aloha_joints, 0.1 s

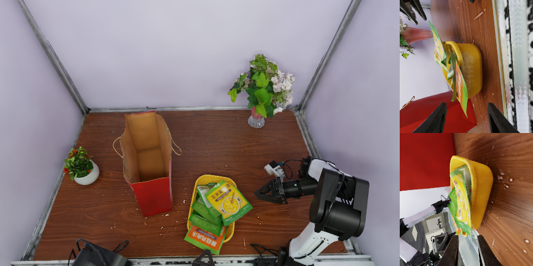R joints -22 99 53 -79 -58 -42, 221 -239 113, 2 91 -42, 1 -42 -91, 26. L joints -111 111 71 -58 -60 -7, 20 -43 96, 83 -24 -50, -47 18 -86, 55. Camera -105 -29 886, 62 0 -78, -1 -100 -1
[-1.940, 1.940, 1.232, -1.011, -1.049, -0.130, 0.58, -0.387, 1.720, 0.924, -1.384, -1.016, -0.728, 0.27]

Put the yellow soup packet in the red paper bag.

[-1.941, 1.943, 1.201, -1.029, -1.107, -0.136, 0.60, -0.388, 1.722, 0.908, -1.416, -1.033, -0.735, 0.28]
